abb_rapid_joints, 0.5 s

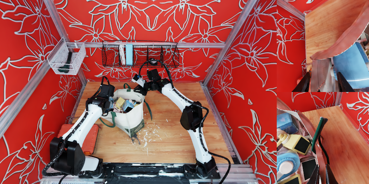R joints 31 135 129 -38 -35 -27, 474 88 199, 22 80 -56, 96 -28 -2, 10. L joints -12 79 68 -43 -30 13, 358 300 212, 60 36 -72, -9 -85 -51, 46. Camera -135 67 880, 65 0 -76, 0 -100 0
T_ROB_R: MoveAbsJ [30.7,134.9,129.0,-37.8,-34.7,-27.3], vmax, fine, tool0;
T_ROB_R: g_MoveTo 9.6;
T_ROB_L: MoveAbsJ [-11.9,79.0,68.0,-43.3,-29.7,13.0], vmax, fine, tool0;
T_ROB_L: g_MoveTo 46.2;

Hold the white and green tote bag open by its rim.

T_ROB_R: MoveAbsJ [30.2,135.7,131.0,-41.3,-35.7,-29.6], vmax, fine, tool0;
T_ROB_R: g_MoveTo 0.0;
T_ROB_L: MoveAbsJ [-12.4,77.5,68.6,-46.5,-28.8,12.2], vmax, fine, tool0;
T_ROB_L: g_MoveTo 50.3;
